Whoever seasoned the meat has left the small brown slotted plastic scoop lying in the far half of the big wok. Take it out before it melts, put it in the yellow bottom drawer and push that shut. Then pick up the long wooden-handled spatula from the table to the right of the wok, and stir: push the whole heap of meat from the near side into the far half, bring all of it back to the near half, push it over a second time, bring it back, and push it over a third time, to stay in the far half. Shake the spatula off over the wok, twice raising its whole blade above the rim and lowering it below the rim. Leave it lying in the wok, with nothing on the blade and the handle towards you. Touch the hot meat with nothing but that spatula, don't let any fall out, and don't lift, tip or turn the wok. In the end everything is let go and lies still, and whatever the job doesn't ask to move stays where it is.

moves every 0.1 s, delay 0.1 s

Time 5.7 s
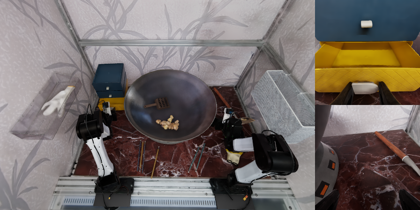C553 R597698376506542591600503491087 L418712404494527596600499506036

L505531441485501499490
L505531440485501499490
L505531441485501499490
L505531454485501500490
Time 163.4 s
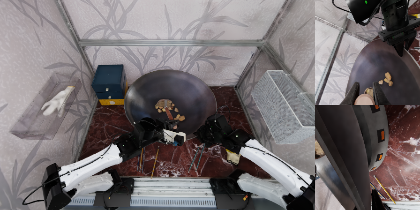C553 R548680338452579539539559430005 L525649335579524557511585449019

L499495501
L500493500
L500493500502501498490
L500493500502501498490
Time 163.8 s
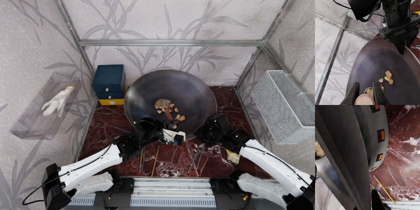C553 R548680338452579539539559429005 L524649335578524558511585449019

L501493499
L501494499
L501494499
L501495500
L501496500
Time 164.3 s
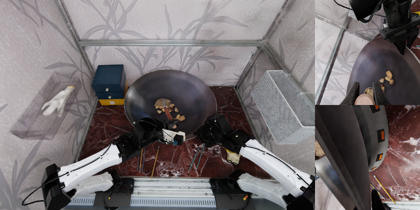C553 R548680338452579539539559429005 L524648335578523558512586450019

L501497500
L501498500
hold
hold
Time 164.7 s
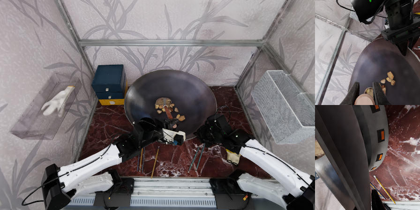C553 R548680338452579539539559429005 L524647335579522558512586450019

hold
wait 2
L500490488496500494490
L500480477493500488490
L499470467489500482490
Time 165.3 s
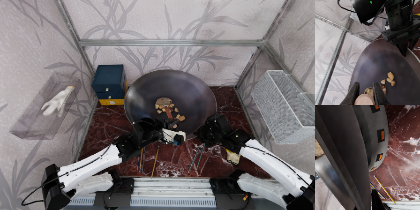C553 R548680338452579539539559429005 L525646334579521557514585450019

L497466465486499479490
L496469469484497479490
L496473473483495479490
L498489476484494484490
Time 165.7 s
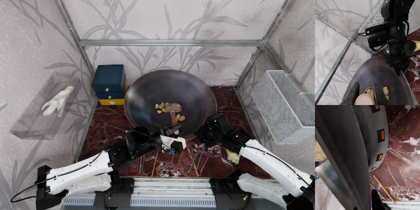C553 R548680338452579539539559429005 L526633320585508551528576442019

L500502478486494488490
L501517486490493492490
L502529492492492496490
L503538498494493501490
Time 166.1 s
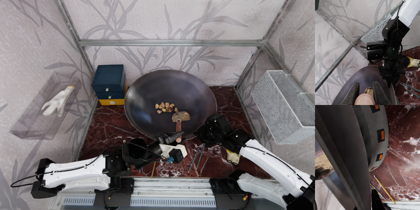C553 R548680338452579539539559429005 L528629309586500551539565435019

L505537499495495504490
L506534503497497505490
L507535505498499506490
L507536512498500506490
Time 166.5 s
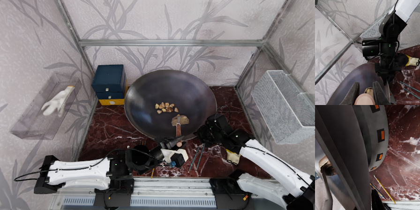C553 R548680338452579539539559429005 L529635308585501553540565435019

L506535518498501505490
L504533529498501505490
L504531532498501504490
L504531529501502504490
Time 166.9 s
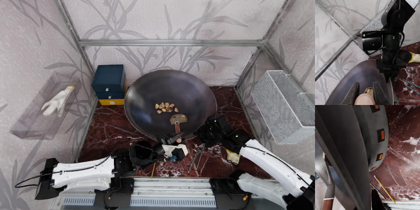C553 R548680338452579539539559429005 L529639316583503556541565436019

L505532524503502504490
L506535518505503504490
L506534515507502504490
L504533516507501504490
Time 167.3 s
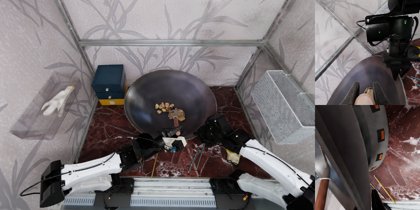C553 R548680338452579539539559429005 L530644326582500557541569440019

L503536520505501505490
L502537521503501507490
L501534520502501507490
L500528522501502508490
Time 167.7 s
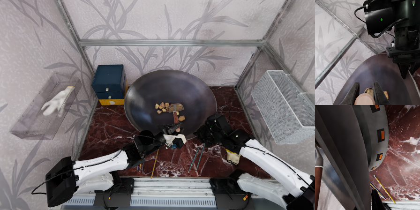C553 R548680338452579539539559429005 L530649333581498558540574446019

L498521525500502507490
L496518527499500507490
L495515529498498507490
L495511523498497506490
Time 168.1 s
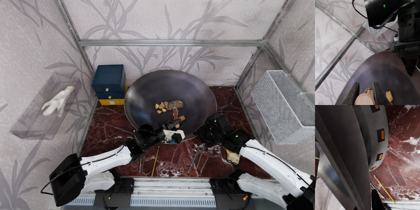C553 R548680338452579539539559429005 L531651339584498555537575446019

L494507520498496506490
L492498514498495503490
L491487509499495500490
L487473502500495499490
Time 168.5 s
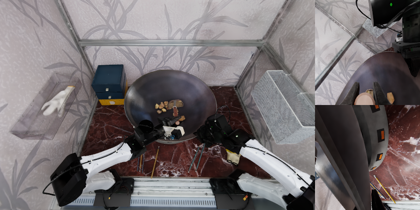C553 R548680338452579539539559429005 L531649341585500553536575444019

L484459496500495497490
L486466497500495497490
L492485499498497499490
L498510503495498503490
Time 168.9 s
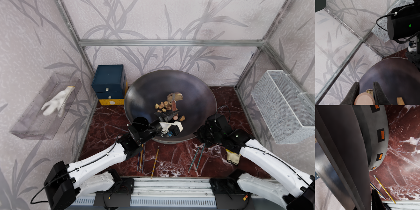C553 R548680338452579539539559429005 L526631340582489556544575450019

L501524505493498506490
L502523504493499506490
L501520504494499504490
L501517504495499504490
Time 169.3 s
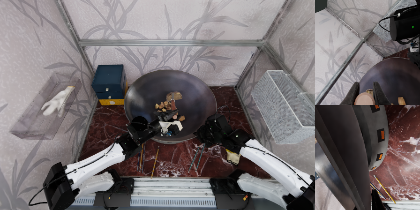C553 R548680338452579539539559429005 L526634340582493557542575449019

L501513502496499502490
L500509500
L500505500
L499504500
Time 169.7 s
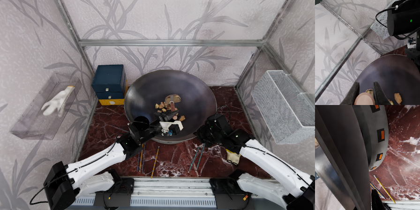C553 R548680338452579539539559429005 L527637341582497558541574446019

L500503500
hold
hold
hold
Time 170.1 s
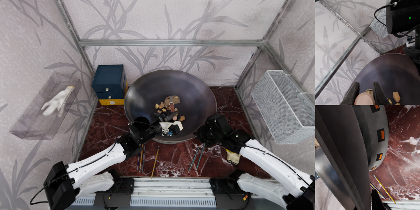C553 R548680338452579539539559429005 L526638341581498558540574446019

L500498500
L500498500
L500498500
L500498499
L500498500
L500498500
L495499485495501500490
L490500471490502501490
L487501464487502502490
L484490455488503499490
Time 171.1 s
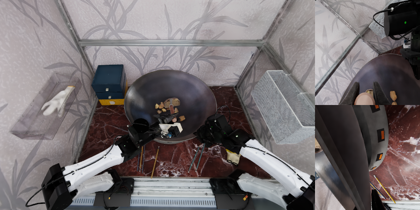C553 R548680338452579539539559429005 L525637336582499557540571443019

L483484452488503498490
L489491452491505498490
L494495455493506497490
L497499471496503498490
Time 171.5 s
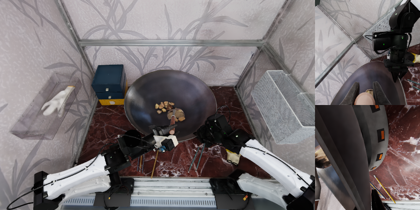C553 R548680338452579539539559429005 L523631315588498548538564433019

L500512483496500499490
L500524491497497499490
L502529493498496501490
L504523492499497501490
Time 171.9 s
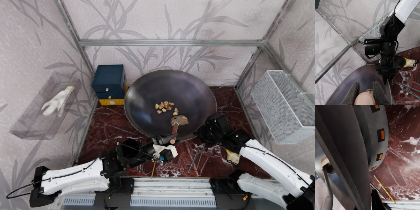C553 R548680338452579539539559429005 L524638309588500547536563431019

L504516496501498499490
L506523499501499501490
L508528502502499502490
L509530504502500503490
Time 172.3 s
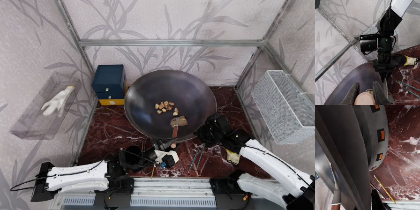C553 R548680338452579539539559429005 L525640309587496549540564434019

L509534508503500504490
L508537511503501504490
L507535518501502505490
L506531524500502506490
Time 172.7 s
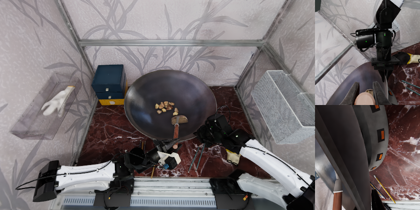C553 R548680338452579539539559429005 L527647312586493550541568439019

L505525527498503506490
L504523527498503505490
L503520527497504505490
L503517526497504505490
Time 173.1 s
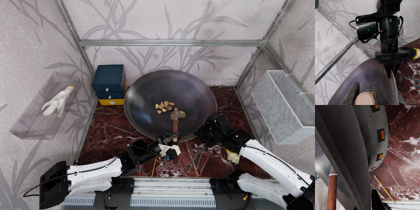C553 R548680338452579539539559429005 L528652322586493551540570441019

L502512528496504505490
L502509532496502505490
L501511533497500507490
L500515531499498508490
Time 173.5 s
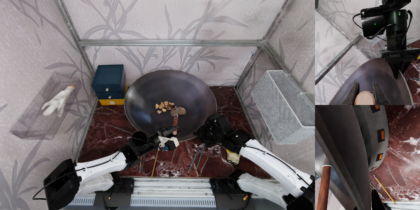C553 R548680338452579539539559430005 L528651331588492546538569439019

L499516532500497509490
L497515536500496511490
L495514539499494511490
L493515541499492511490
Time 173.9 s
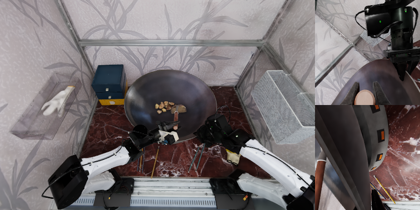C553 R549680338453579539540559430005 L529649335590492542535570438019

L491510537499490510490
L490506534500489510490
L487495528500488508490
L484484524501487505490
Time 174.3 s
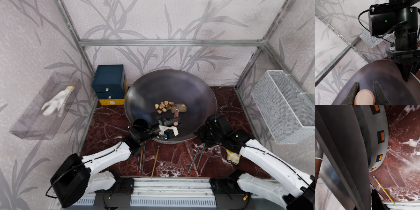C553 R549680338453579540540559430005 L530647338592494540533569436019

L480470516502488504490
L477457509503488502490
L481462509503489501490
L487474508503492501490
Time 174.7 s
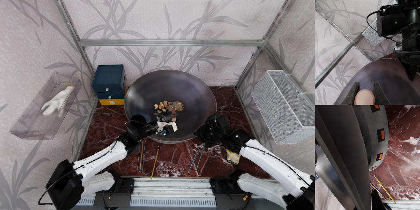C553 R548680338452579539539559429005 L525638340588494546537570439019

L494492506501495503490
L497503506499497504490
L497501505499498503490
L497497503
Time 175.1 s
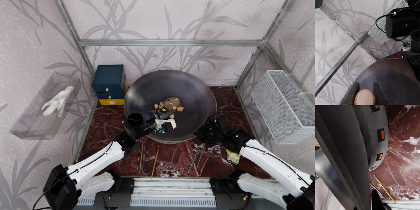C553 R548680338452579539539559429005 L524637341587495549538570439019

L498495503
L499493501
L499492500
L499494500
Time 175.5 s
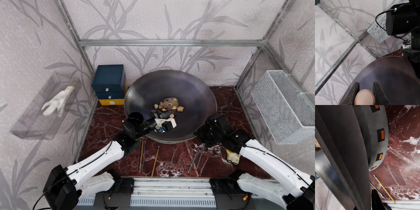C553 R548680338452579539539559429005 L523637342587497549537570440019

L499497500
hold
hold
hold
hold
L500499499
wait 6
L501505485501501505490
L502509471503503510490
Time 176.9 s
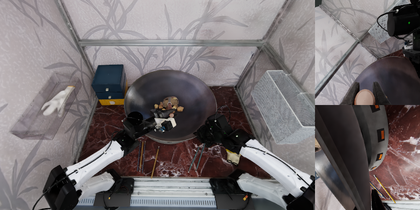C553 R548680338452579539539559429005 L523636342587496550537571440019

L501512467503504512490
L503520462503505515490
L505529463502505518490
L505533469500503518490
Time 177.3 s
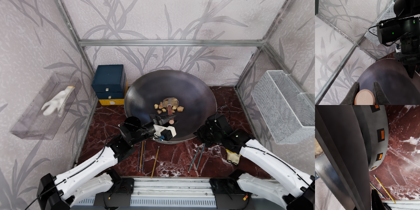C553 R548680338452579539539559429005 L523635329590500544528577443019

L503540475499502516490
L500546480498500514490
L499547490496499510490
L500548497494499507490
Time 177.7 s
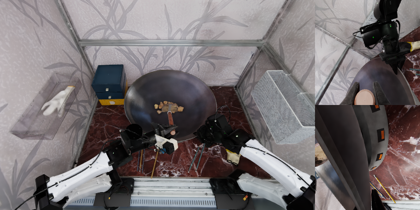C553 R548680338452579539539559429005 L523641320591507541519580443019

L500546502495499507490
L501541500496499505490
L501533503499499503490
L501526507501500502490
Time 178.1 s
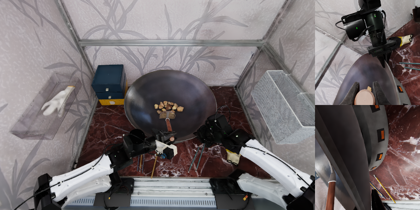C553 R548680338452579539539559429005 L523652320590514541515579440019

L501521512
L502521516502500502490
L503520517502502502490
L503519517502503503490
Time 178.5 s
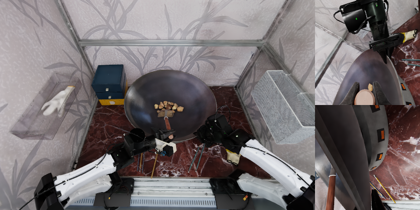C553 R548680338452579539539559429005 L522655326589513544516580442019

L502517517503503503490
L502517515503503504490
L502516514503503505490
L502515515504503505490
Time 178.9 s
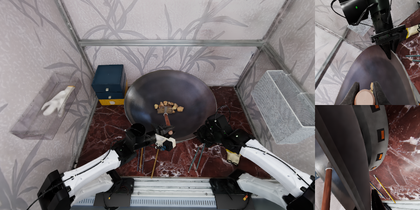C553 R548680338452579539539559429005 L522657331589513543515581444019

L502511517502502505490
L503508519501501505490
L503502516501501504490
L502499514502500504490
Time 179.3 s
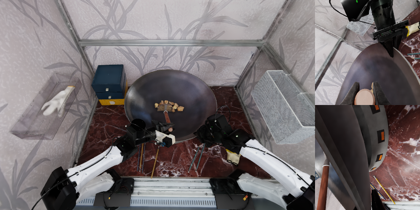C553 R549680338453579540540559430005 L522657335590514541513582444019

L503488509502499502490
L504476505503499499490
L504462499504499498490
L504452494504499497490
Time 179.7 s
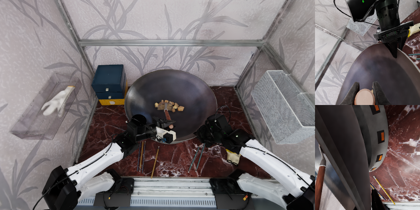C553 R549680338453579540540559430005 L523653337590515541512581443019

R498500500 L502464493503499498490
L501483494
L501507497497500503490
L503519499495500505490
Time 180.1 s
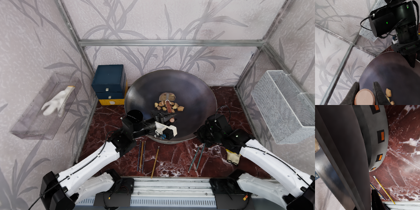C553 R549680338453579540540559430005 L523637336590506543518584449019

L504518499495500505490
L504515499496500504490
L504513500497500503490
L503510501
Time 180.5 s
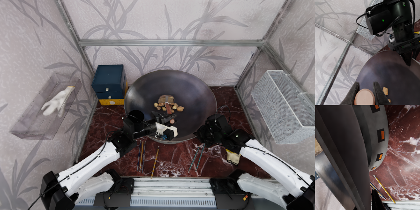C553 R548680338452579539539559429005 L523640336590510543516583447019

L501506501
L500504500
L500502499
L500502499
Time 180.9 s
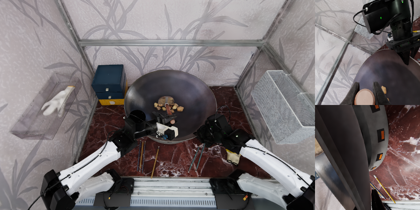C553 R548680338452579539539559429005 L523641336590512543515583446019

L500502499
L500502499
hold
hold
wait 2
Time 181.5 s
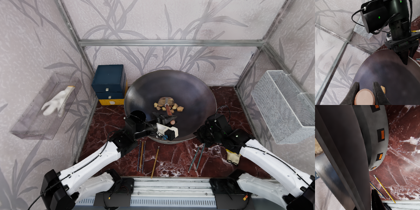C553 R548680338452579539539559429005 L523642336590513543514583445019

L498478496499499495490
L496457491498498490490
L495453485499498485490
L493452482502499482490
L492460482503499480490
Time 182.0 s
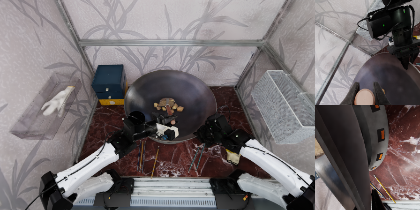C553 R548680338452579539539559429005 L523634331590506543521580444019

L493470484503499480490
L495495484502499483490
L496512483501500485490
L495517486501499487490
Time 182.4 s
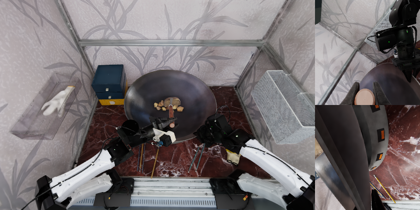C553 R548680338452579539539559429005 L523632326590494542531578445019

L498515490500499491490
L500510493501500493490
L501510493501500495490
L503516493500501498490
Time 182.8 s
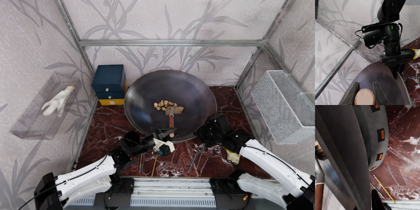C553 R548680338452579539539559429005 L523645321591492541532575443019

L503511502496502497490
L502503512492502495490
L503503510494502495490
L502506505497501496490
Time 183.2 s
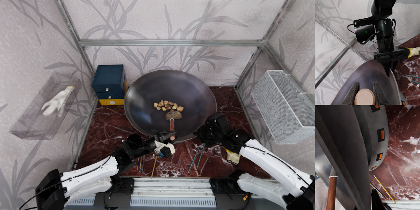C553 R548680338452579539539559429005 L524650322591495541532572439019

L503509504499502498490
L503511508499503500490
L503510514498503501490
L502509519497502501490
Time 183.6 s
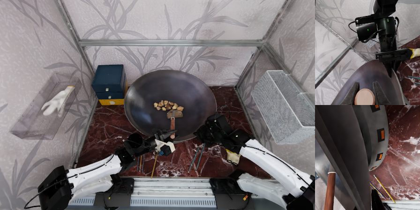C553 R548680338452579539539559429005 L525652325591493540533573440019

L502506523497502501490
L502503526496502501490
L502502525497501502490
L501503522498501503490
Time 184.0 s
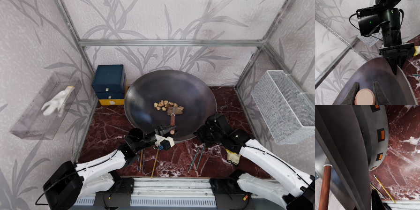C553 R548680338452579539539559429005 L525653332592493540532573440019

L501504520499500504490
L501504522500500504490
L500502526499498504490
L498501529499497504490
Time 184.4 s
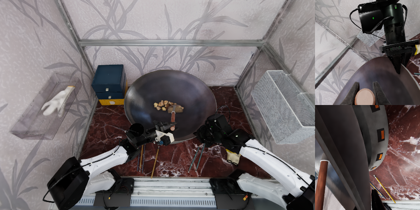C553 R548680338452579539539559429005 L526653334593494537529574439019

L496497527499496504490
L495493525499495503490
L492482519500494501490
L490470516500493498490
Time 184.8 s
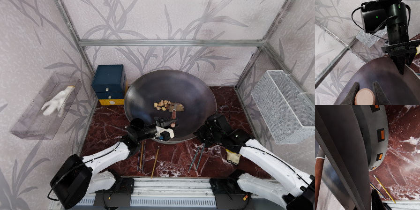C553 R548680338452579539539559429005 L527651337594495534527573437019

L487456510501493497490
L485444504502493496490
L487453503502494497490
L492470503501496498490
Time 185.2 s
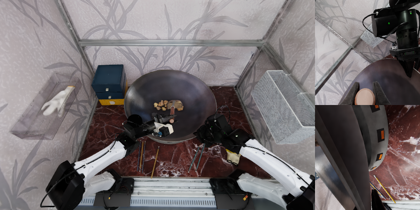C553 R548680338452579539539559429005 L524641338592493538530573439019

L496491505
L498501507496498502490
L498500506497498501490
L498496506
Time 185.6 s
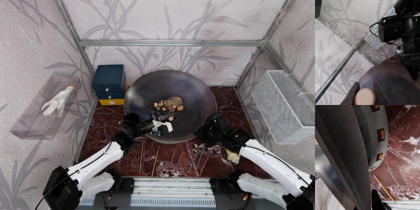C553 R548680338452579539539559429005 L523637338592493539531573440019

L498493505
L499491504
L499492502
L500496501
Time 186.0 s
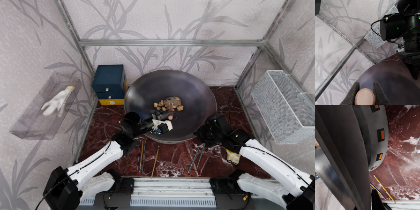C553 R548680338452579539539559429005 L523636339591493540532572439019

hold
hold
hold
hold
